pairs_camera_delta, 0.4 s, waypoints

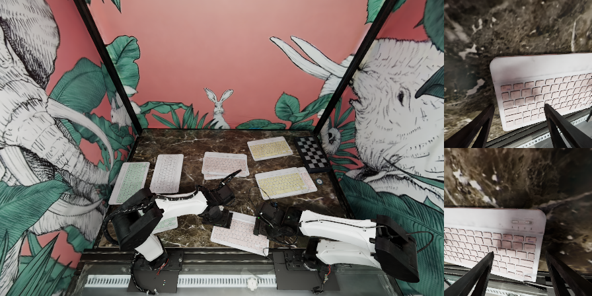R 179 368 799, -21 55 81, 94 33 2, 80. L -8 334 821, 22 66 72, 95 4 -32, 78. Camera 869, 1 -64 -77

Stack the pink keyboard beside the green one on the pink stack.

R: position x=-5 y=+3 z=+3 rotation rx=-0.7 ry=-0.2 rz=-0.5 grip=+1 | L: position x=+4 y=+7 z=+5 rotation rx=-1.2 ry=-0.7 rz=+0.6 grip=-1
